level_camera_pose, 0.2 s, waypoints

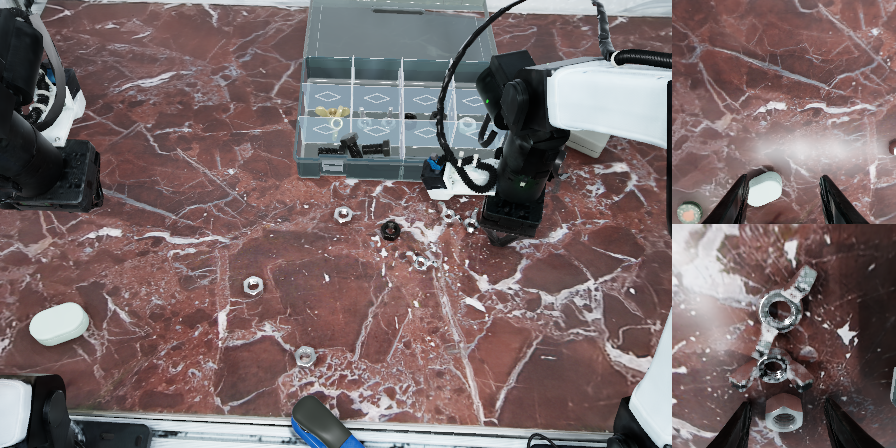R 220 694 433, 1 100 0, 27 0 96, 50. L -291 566 385, 2 96 27, 100 0 -5, 49. Camera 708, 0 85 53, 100 0 0
R555674358501600500527500596050 L427642346502596527600500495049

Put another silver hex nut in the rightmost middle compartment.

L427642346502596527600500495050
